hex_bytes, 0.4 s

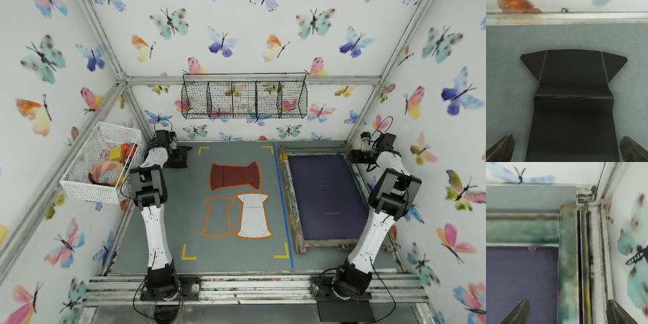R 576 783 676, -2 74 67, 100 1 2, 67. L -355 829 721, 0 80 60, 100 0 0, 92. Camera 870, 0 78 63, 100 0 0

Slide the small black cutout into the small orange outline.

8008008008008008004A781480D8087F981980A002
